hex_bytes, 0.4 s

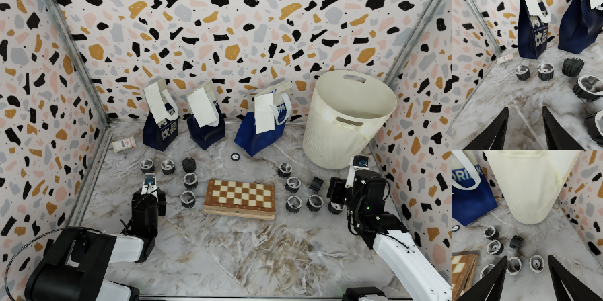R 375 698 442, 16 54 83, 98 1 -20, 66. L -242 788 457, -20 37 91, 97 20 14, 51. Camera 868, 1 78 63, 100 -2 0

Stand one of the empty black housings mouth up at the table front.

8206569BD9B36505C44C1877A096A374D885B3C7A6
